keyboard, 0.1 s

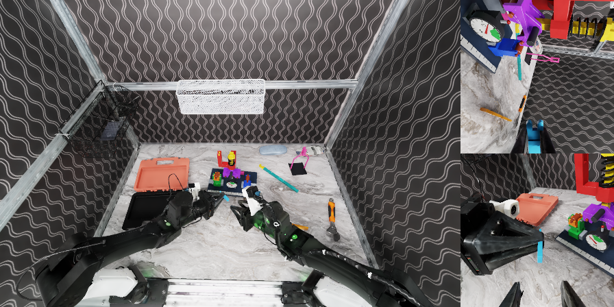R 9 674 332, -71 30 64, 70 29 65, 38. L -53 686 379, 73 29 62, 17 -95 25, 13. Camera 870, -2 75 66, 100 3 0

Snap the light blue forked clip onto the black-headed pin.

R> a2 f1 w1 x1 L> f1 x13
